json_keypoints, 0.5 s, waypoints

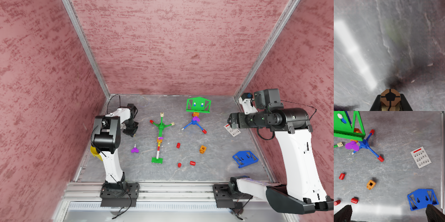R 245 -278 352, 54 4 -84, 8 -100 1, 92. L 342 292 28, -4 1 -100, 95 -32 -4, 20. Camera -120 75 863, 63 -2 -78, 0 -100 3
{"right": {"points": [179.6, -283.0, 452.6, 240.2, -222.3, 351.6, 249.6, -334.3, 352.5]}, "left": {"points": [346.4, 291.6, 147.4, 361.1, 286.0, 26.8, 323.0, 298.9, 28.2]}}

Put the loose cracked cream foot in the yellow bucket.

{"right": {"points": [179.5, -283.1, 452.5, 240.0, -222.4, 351.4, 249.4, -334.4, 352.3]}, "left": {"points": [290.7, 347.8, 253.9, 293.7, 361.8, 134.4, 276.8, 372.3, 136.9]}}
